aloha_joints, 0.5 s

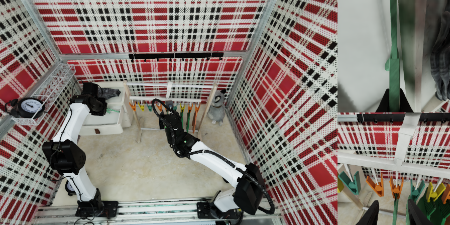R joints 48 82 68 3 37 7, 376 -49 335, 97 17 -16, 17 -99 -1, 41. L joints 4 107 109 -57 -1 -83, 480 336 243, 58 6 -81, 81 -8 57, 8. Camera -122 -62 885, 67 1 -75, 1 -100 0
[0.063, 1.866, 1.909, -0.994, -0.015, -1.442, 0.09, 0.830, 1.436, 1.186, 0.056, 0.650, 0.114, 0.46]

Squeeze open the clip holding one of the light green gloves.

[0.070, 1.843, 1.886, -0.983, -0.017, -1.444, 0.00, 0.830, 1.436, 1.186, 0.056, 0.649, 0.114, 0.47]
